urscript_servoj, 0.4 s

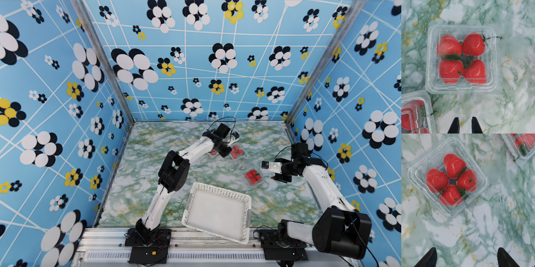R joints -10 74 54 -52 -16 -87, 276 -305 128, 33 22 -92, 93 -21 29, 60. L joints -39 134 116 -41 13 15, 425 -86 88, 24 -48 -84, -85 -52 5, 14. Camera -108 68 900, 64 0 -77, 1 -100 0
servoj([-0.1686, 1.2891, 0.9466, -0.9143, -0.2785, -1.5247]) # right
rq_move(92) # right
servoj([-0.6844, 2.3343, 2.0238, -0.7166, 0.2247, 0.2581]) # left
rq_move(217) # left

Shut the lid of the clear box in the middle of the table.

servoj([-0.4285, 2.0068, 1.6315, -0.6424, 0.3511, 0.5080]) # left
rq_move(91) # left
